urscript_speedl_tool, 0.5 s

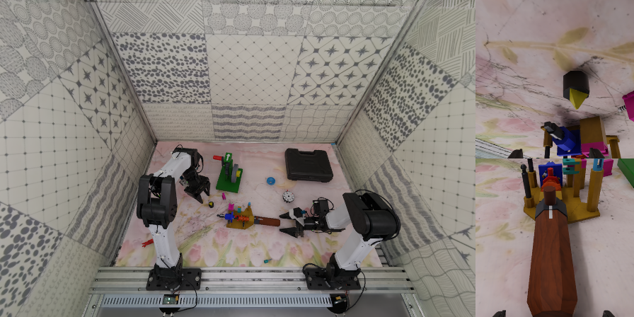R 219 863 330, -95 30 11, 14 6 99, 58. L -142 796 424, 31 92 -25, 56 4 83, 46. Camera 888, 1 77 64, 100 -2 0

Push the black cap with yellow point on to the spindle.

speedl(in_tool([0.000, -0.001, 0.000, 0.00, 0.00, 0.00]), a=5) # right
rq_move(89) # right
speedl(in_tool([0.019, 0.001, 0.006, -0.01, -0.06, -0.06]), a=5) # left
rq_move(125) # left
